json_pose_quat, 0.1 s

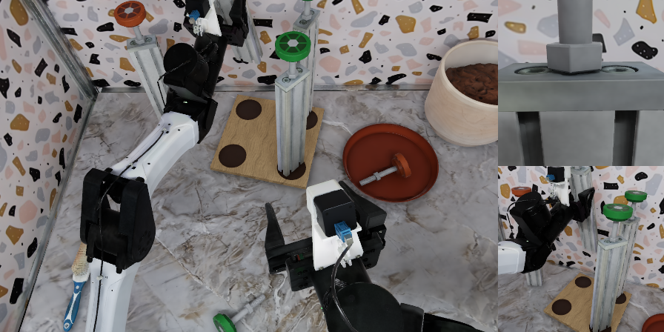R 215 -34 405, 94 32 -11, 32 -95 2, 86. L 655 107 389, 85 -26 46, -29 -96 0, 61. Camera 0 -10 853, 51 10 -85, 6 -100 -8
{"right": {"position": [0.215, -0.034, 0.405], "rotation": [0.101, -0.735, -0.129, -0.658], "gripper": 0.086}, "left": {"position": [0.655, 0.107, 0.389], "rotation": [0.124, 0.512, -0.078, 0.846], "gripper": 0.061}}

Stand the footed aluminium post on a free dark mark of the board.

{"right": {"gripper": 0.088}, "left": {"position": [0.668, 0.103, 0.337], "rotation": [0.121, 0.550, -0.083, 0.822], "gripper": 0.020}}
